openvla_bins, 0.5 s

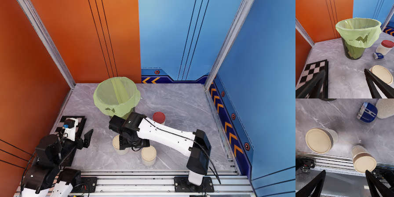R -65 234 701, -4 57 82, 99 -8 10, 93. L -323 150 689, 21 -48 85, 97 24 -11, 93. Camera 868, 0 -64 -77

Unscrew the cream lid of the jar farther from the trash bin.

149 133 120 122 149 149 255 128 128 128 128 128 128 255
